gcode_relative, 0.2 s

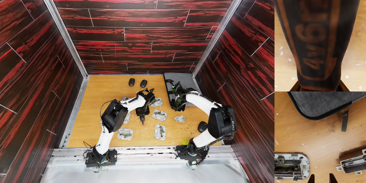R 280 -240 78, 6 3 -100, -44 -90 -5, 20. L 279 14 28, 3 2 -100, 6 -100 -1, 40. Camera -109 90 862, 60 -5 -80, -7 -100 1

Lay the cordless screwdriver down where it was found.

T1 G91 G1 X0.0 Y0.0 Z0.0 A0.0 B0.0 C0.0 S19.0
T2 G91 G1 X-0.9 Y1.2 Z-4.5 A0.0 B0.0 C0.0 S0.0
